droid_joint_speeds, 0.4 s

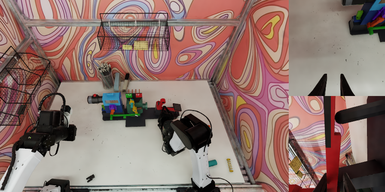R joints 27 119 31 86 24 104, 426 -173 91, 100 3 -4, -4 23 -97, 26. L joints -5 52 50 -50 -1 0, 253 285 181, 61 -4 -79, -8 -100 -1, 22. Camera -129 -56 880, 64 0 -77, -1 -100 0

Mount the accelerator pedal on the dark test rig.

[0.10, -0.41, -0.25, -0.48, 0.12, 0.13, 0.72, 0.00, 0.00, 0.00, 0.00, 0.00, 0.00, 0.76]
